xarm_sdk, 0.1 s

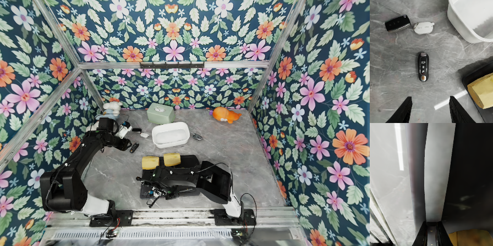R 115 -12 31, 5 -25 -97, 99 17 1, 13. L 353 276 136, 41 -23 -89, -46 -89 2, 50. Camera -112 -63 889, 63 0 -78, -1 -100 -1
right.set_servo_cartesian([115.2, -11.9, 30.9, 179.7, 14.7, 99.7])
right.set_gripper_position(120)
left.set_servo_cartesian([352.5, 275.8, 135.7, 178.9, -27.6, -26.7])
left.set_gripper_position(453)

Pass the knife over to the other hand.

right.set_servo_cartesian([116.7, -5.5, 63.5, 181.6, 12.4, 95.6])
right.set_gripper_position(55)
left.set_servo_cartesian([349.8, 275.4, 136.7, 178.6, -27.9, -26.3])
left.set_gripper_position(407)
